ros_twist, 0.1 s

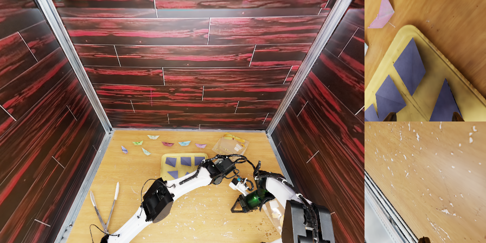R 180 -216 82, -20 69 -70, 27 -65 -71, 0. L 392 -105 75, 67 12 -73, -54 -59 -59, 43. Camera -57 -1 888, 70 4 -71, 4 -100 -1

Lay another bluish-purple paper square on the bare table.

right_twist: {linear: {x: 0.000, y: 0.000, z: 0.000}, angular: {x: 0.00, y: 0.00, z: 0.00}}
right_gripper: {position: 0.000}
left_twist: {linear: {x: 0.027, y: -0.013, z: -0.023}, angular: {x: 0.13, y: -0.11, z: -0.15}}
left_gripper: {position: 0.043}
